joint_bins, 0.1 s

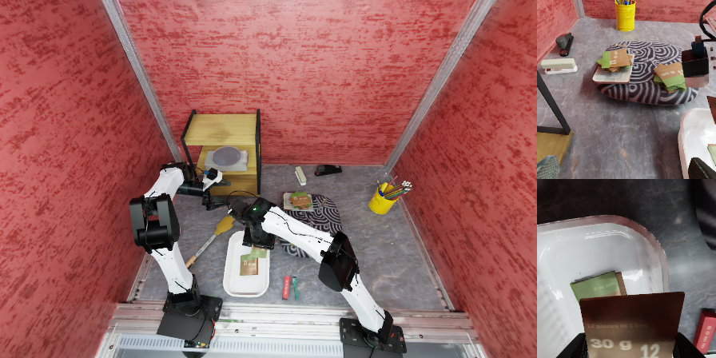R joints 62 132 126 -82 1 64, 209 97 114, 3 2 -100, -2 -100 -2, 55. L joints 17 108 86 -76 69 99, 362 249 205, 22 -91 -36, -97 -23 -1, 87. Camera -118 13 883, 64 10 -76, 14 -99 -1

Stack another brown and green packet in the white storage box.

132 132 134 127 127 124 141 128 128 128 128 128 128 254
